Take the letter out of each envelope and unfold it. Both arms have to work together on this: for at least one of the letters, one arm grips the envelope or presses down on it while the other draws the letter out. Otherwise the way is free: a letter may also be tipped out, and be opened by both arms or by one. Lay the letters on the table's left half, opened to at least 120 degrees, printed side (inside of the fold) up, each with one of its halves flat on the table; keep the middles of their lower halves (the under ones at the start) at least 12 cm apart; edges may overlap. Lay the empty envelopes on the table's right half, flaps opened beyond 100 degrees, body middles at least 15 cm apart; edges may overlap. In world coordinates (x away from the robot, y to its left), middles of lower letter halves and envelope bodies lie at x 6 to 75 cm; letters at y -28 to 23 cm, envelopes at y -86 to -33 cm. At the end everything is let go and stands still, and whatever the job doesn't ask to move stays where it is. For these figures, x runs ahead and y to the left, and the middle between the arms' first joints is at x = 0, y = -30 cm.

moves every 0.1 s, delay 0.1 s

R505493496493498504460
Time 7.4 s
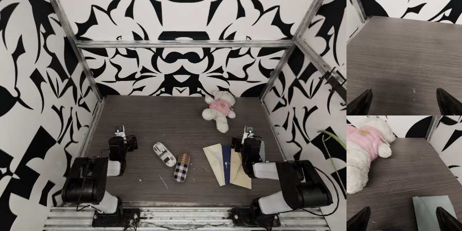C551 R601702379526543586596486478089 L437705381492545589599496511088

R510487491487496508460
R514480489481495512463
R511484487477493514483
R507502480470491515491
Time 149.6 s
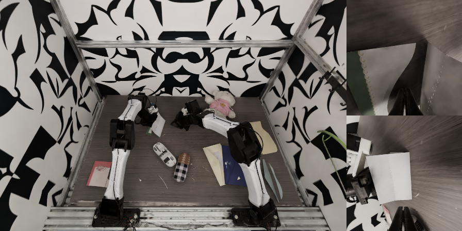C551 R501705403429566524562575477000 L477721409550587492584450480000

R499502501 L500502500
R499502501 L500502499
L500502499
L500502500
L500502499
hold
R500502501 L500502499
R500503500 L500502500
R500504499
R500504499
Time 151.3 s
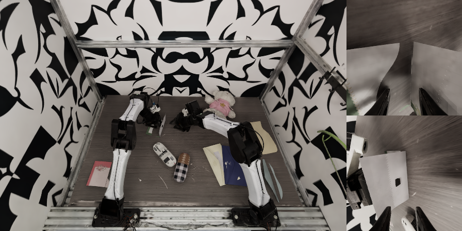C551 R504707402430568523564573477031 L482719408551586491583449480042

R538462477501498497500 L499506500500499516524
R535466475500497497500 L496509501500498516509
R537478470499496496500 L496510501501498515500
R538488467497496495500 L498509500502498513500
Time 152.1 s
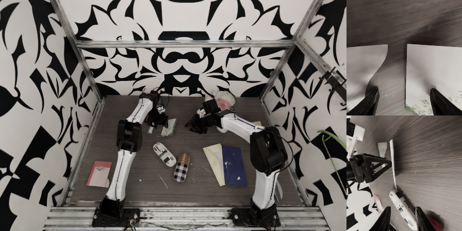C551 R525697390436574521571567478032 L486719408530595495593470479069

R537493467498495495500 L502506499504499512500
R538494465497495494500 L502506499503499513500
R537496465497495494500 L502506499503499514500
R538496464497495494500 L501506499503498514500
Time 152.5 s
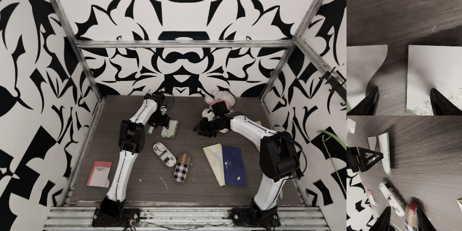C551 R537696383440578518575563480032 L486720407517599499596484478069

R539497463497495494500 L500506500503498514500
R537498464496495494500 L499505500503498514500
R538498463496495494500 L498503500503498512500
R539499462496495494500 L498500500504498510500
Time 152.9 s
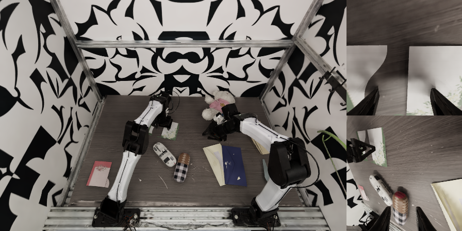C551 R548695376444581516579559482032 L487721407502600503597499477069

R537500462496495494500 L498498500504498507500
R538501461496495493500 L494499500503498506500
R538502461496494492500 L490499501502498506500
R537503461495495492500 L488500501501499505500
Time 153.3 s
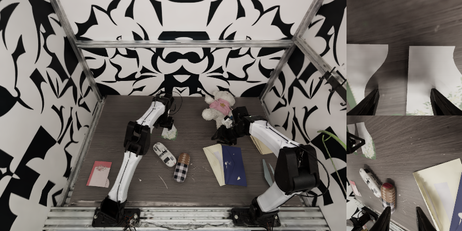C551 R559695369447584514583554484032 L487721407497600506597504478069

R537505461495495492500 L473500502500499506500
R536506460494494492500 L458500504499499506500
R536507460494494493500 L448500504498499506500
R535507460494494493500 L436500504497499507500
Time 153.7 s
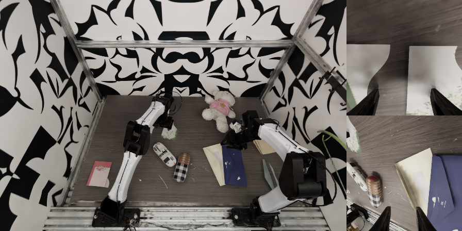C551 R571696363453588511587548486032 L486721407497600506597504478069

R533507459495494493500 L430500504497499507500
R532507459495494493500 L430500502497500508500
R523505465495495494500 L445500501498501508500
R513503473495496496500 L446499499499501508500
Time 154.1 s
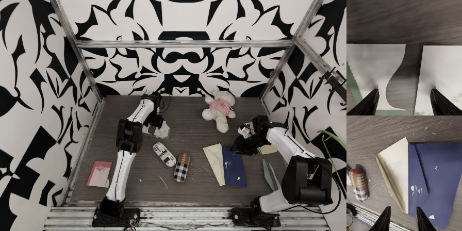C551 R582698356459591509590542489032 L470721409497600503598504480069

R503501479495497498500 L444500498499501507500
R500500481495498500500 L437499497499501507500
R500500482495499500500 L446500498499500507500
R499500482495500500500 L446499498500501507500
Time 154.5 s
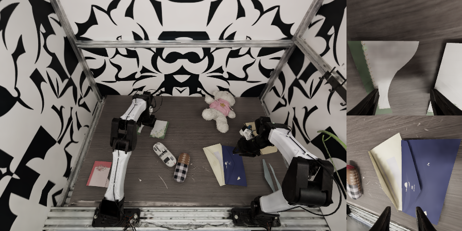C551 R584699354461592507591540491032 L461721409496600502598504479069

R500500483495500500500 L446499498500502506500
R500499485496501500500 L440499497500502506500
R500499490 L447499497500500506500
R500500494 L445499494500500506500
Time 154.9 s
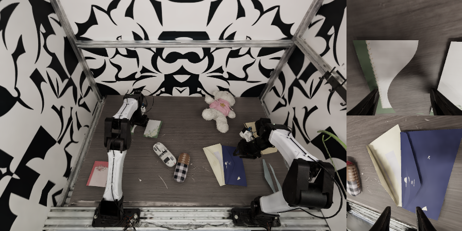C551 R584699351461592504591539491032 L448721409496600501598504479069

R500501498 L446499492500501507500
L444499490500502506500
L441499482500501507500
L442500475500501507500
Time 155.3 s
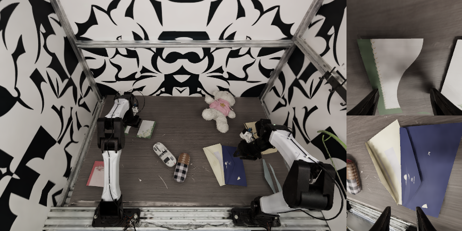C551 R584699350461592503591539490032 L438721408496600502598504479069

L444500469500501507500
L457500477500502506500
L463500473499502506500
L466500467499502506500
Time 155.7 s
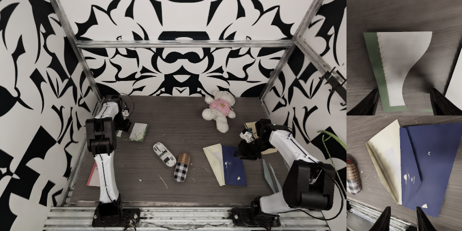C551 R584699350461592503591539490032 L424721401495600503598505480069

L466500460499502505500
L467501453497501505500
L470501452497501504500
L474501450498502504500
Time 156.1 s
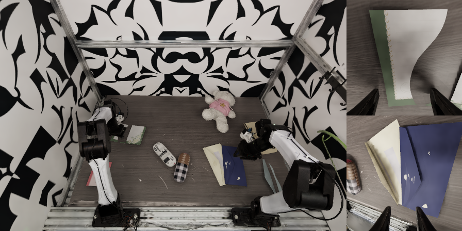C551 R584699349461592503591539490032 L418721392494600504598507480069

L479501458497502504500
L481502459497502503500
L484502462497502503500
L486502464497502503500
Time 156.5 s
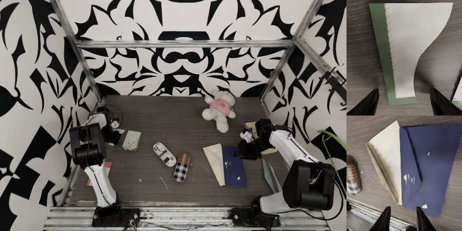C551 R584699350461592504591539490032 L413721381493600505598508480069

L489494472496501503500
L492488481496502502500
L493483485496501502500
L494479486496501502500
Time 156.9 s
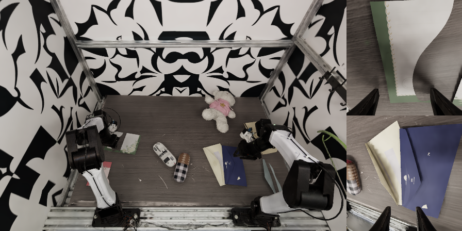C551 R584699350461592504591539490032 L411721376492600505597509479069

L494476489
L494474495
L494472500503500502500
L494471502504500502500
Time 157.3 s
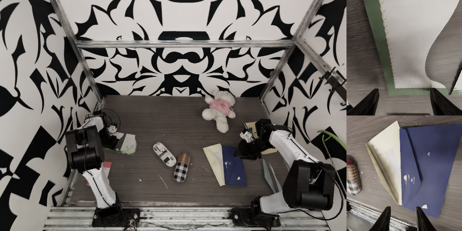C551 R584699350461592504591539490032 L411720372492600498597507478069

L494469503505500502500
L494472503505500502500
L494475502505500502500
L494478502505500502500
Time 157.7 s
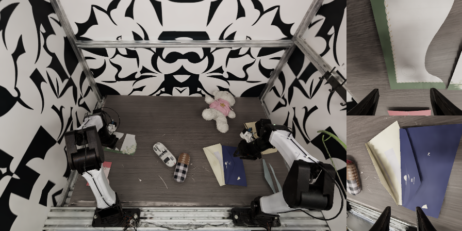C551 R584699350461592504591539490032 L411717372492600498597508478069

L494479502505500502500
L494479503505500502500
L494479503505500502500
L495482503505500501500
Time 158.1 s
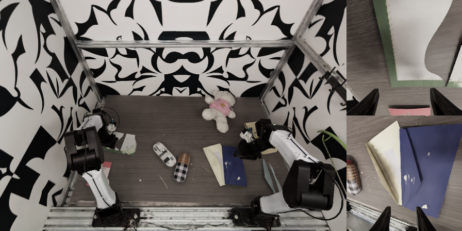C551 R584699350461592504591539490032 L411716372491600499597508478069

L496489502503500501500
L499497500
hold
hold
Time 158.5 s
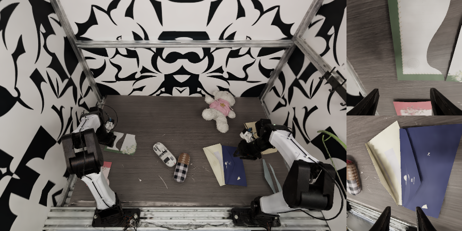C551 R584699350461592504591539490032 L409711373490599502597510479069

hold
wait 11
R498510500499500493526
R496521500498500486526
R494529501498500480514
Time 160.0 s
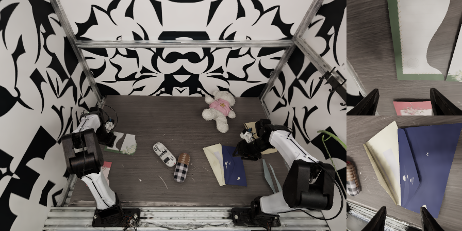C551 R584700350464593503592537489051 L410711372490599502597510479069

R496531503498501477500
R500529507500503475500
R503526509501504476500
R504519508502504481500
